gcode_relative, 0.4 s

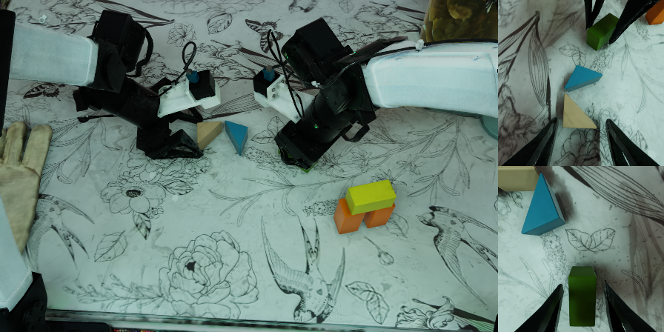R 320 -40 26, 20 26 -95, 79 -61 0, 54. L 334 125 27, 7 -68 -73, -99 -11 0, 66. Camera -133 16 689, 53 3 -85, 5 -100 0

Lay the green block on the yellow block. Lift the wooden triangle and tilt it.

T1 G91 G1 X-0.3 Y-0.2 Z-0.3 A-0.1 B0.1 C0.0 S54.0
T2 G91 G1 X0.3 Y0.2 Z-0.3 A0.1 B0.1 C0.0 S65.1
